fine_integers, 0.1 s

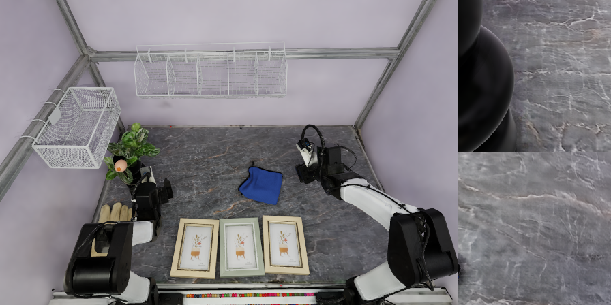R 433 -222 132, 75 12 -65, 35 -90 24, 64. L 382 346 86, 88 24 -40, 25 -97 -5, 91. Camera -108 67 872, 63 -1 -78, -1 -100 0
43339,-22209,13157,27158,6636,12776,6388,38241,34560,8642,-24744,-2672,-16102,9100

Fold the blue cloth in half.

43908,-19002,12806,27224,9356,9989,5412,38242,34561,8643,-24743,-2672,-16102,9100
